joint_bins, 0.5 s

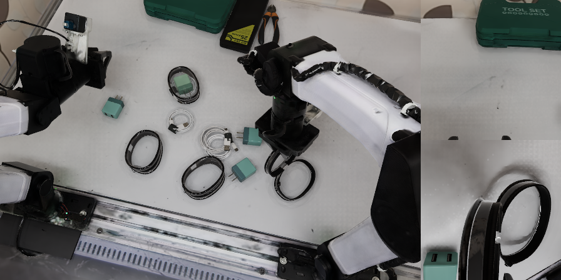R joints 35 95 69 -76 3 67, 198 -169 93, -13 -15 -98, -52 -83 20, 16. L joints -5 66 19 22 0 0, 339 274 120, 90 -8 -42, -8 -100 1, 27. Camera -85 -81 698, 42 10 -90, 22 -98 0

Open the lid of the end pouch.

118 148 140 120 125 155 1 128 128 128 128 128 128 76
